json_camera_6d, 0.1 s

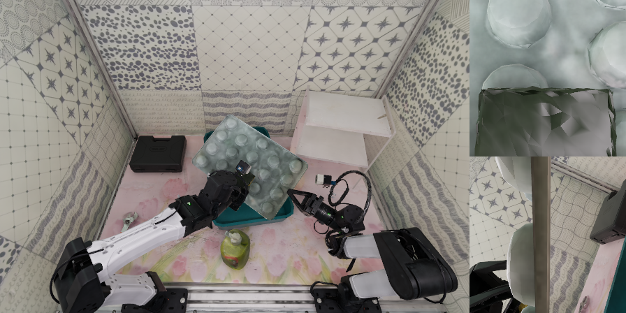R 189 121 772, -82 -52 24, 10 28 95, 4. L 13 88 761, 42 -27 87, 80 55 -22, 51. Camera 884, 0 -64 -77
{"right": {"position": [0.189, 0.121, 0.772], "rotation": [0.560, -0.808, 0.182, 0.099, 0.283, 0.954], "gripper": 0.004}, "left": {"position": [0.013, 0.088, 0.761], "rotation": [0.420, -0.790, -0.447, 0.804, 0.552, -0.222], "gripper": 0.051}}

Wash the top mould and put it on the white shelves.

{"right": {"position": [0.188, 0.120, 0.769], "rotation": [0.558, -0.812, 0.172, 0.095, 0.268, 0.959], "gripper": 0.000}, "left": {"position": [0.034, 0.116, 0.763], "rotation": [0.421, -0.804, -0.419, 0.817, 0.537, -0.209], "gripper": 0.047}}
